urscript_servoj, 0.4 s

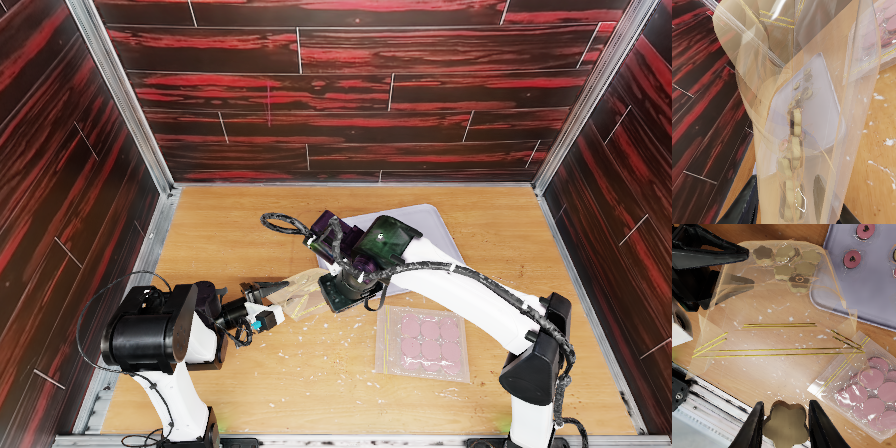R joints 56 110 114 -77 3 28, 236 43 221, 19 21 -96, 49 -87 -9, 29. L joints 2 104 17 75 63 61, 310 164 107, 47 -88 -10, -61 -25 -76, 36. Camera -126 52 899, 63 0 -78, 0 -100 0
servoj([0.9745, 1.9141, 1.9884, -1.3411, 0.0595, 0.4800]) # right
rq_move(172) # right
servoj([0.0315, 1.8237, 0.3039, 1.3066, 1.0964, 1.0698]) # left
rq_move(152) # left

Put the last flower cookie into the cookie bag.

servoj([0.9791, 1.9150, 2.0078, -1.3102, 0.0713, 0.4800]) # right
rq_move(180) # right
rq_move(163) # left
